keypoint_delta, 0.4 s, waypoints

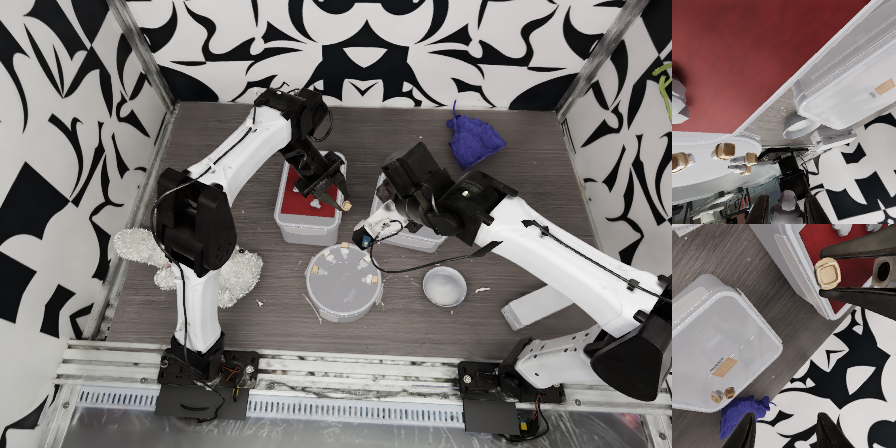R 101 618 391, -20 77 61, -63 -58 52, 33. L 5 676 416, 56 77 -30, 75 -32 58, 20. Camera 843, -1 88 47, 100 1 0

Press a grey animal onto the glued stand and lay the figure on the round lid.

R574534628482525406532555441 L494490491487506488517493511
